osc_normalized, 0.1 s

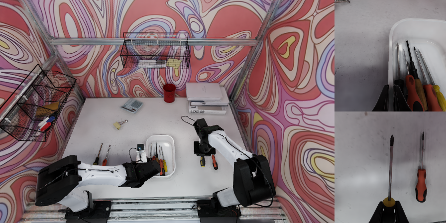R 245 -255 82, 8 -7 -99, -8 -99 7, 16. L 228 53 69, 78 -2 -62, 2 -100 5, 6. Camera -122 -57 883, 64 -1 -77, -1 -100 0

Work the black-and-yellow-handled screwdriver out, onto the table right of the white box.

[0.000, -0.055, -0.084, 0.005, 0.001, -0.008, 1.00, 0.000, -0.002, -0.002, 0.000, 0.000, 0.000, 0.39]
